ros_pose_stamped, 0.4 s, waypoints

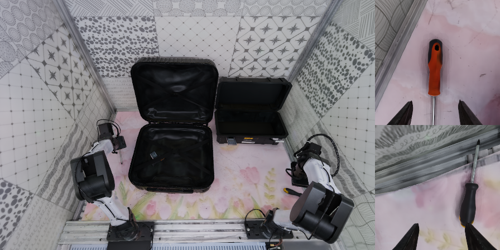R 201 -483 88, 6 -32 -94, -95 26 -15, 56. L 416 452 71, 51 20 -84, 37 -93 0, 54. Camera -104 58 895, 62 -1 -78, -1 -100 0
right_pose: {position: {x: 0.2006, y: -0.4826, z: 0.0884}, orientation: {x: 0.589, y: -0.790, z: 0.151, w: 0.072}}
right_gripper: {position: 0.0563}
left_pose: {position: {x: 0.4156, y: 0.4516, z: 0.0710}, orientation: {x: -0.941, y: -0.178, z: -0.281, w: 0.053}}
left_gripper: {position: 0.0542}

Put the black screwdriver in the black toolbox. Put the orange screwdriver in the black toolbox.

right_pose: {position: {x: 0.1666, y: -0.4742, z: 0.0766}, orientation: {x: 0.597, y: -0.787, z: 0.088, w: 0.127}}
right_gripper: {position: 0.0555}
left_pose: {position: {x: 0.4155, y: 0.4516, z: 0.0707}, orientation: {x: -0.942, y: -0.178, z: -0.281, w: 0.053}}
left_gripper: {position: 0.0551}
